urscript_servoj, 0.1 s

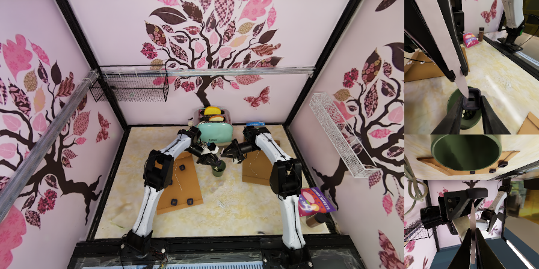R joints 15 139 126 -81 -77 87, 404 -27 190, -27 93 -24, -96 -27 4, 9. L joints -18 139 117 -67 68 88, 395 6 130, -28 -87 -40, -95 31 0, 30. Camera -85 39 907, 65 5 -76, 8 -100 0
servoj([0.2621, 2.4343, 2.1905, -1.4165, -1.3355, 1.5199]) # right
rq_move(230) # right
servoj([-0.3200, 2.4198, 2.0359, -1.1654, 1.1787, 1.5325]) # left
rq_move(172) # left

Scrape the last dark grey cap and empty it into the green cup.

servoj([0.2590, 2.3990, 2.1788, -1.3943, -1.3411, 1.5380]) # right
rq_move(255) # right
rq_move(201) # left
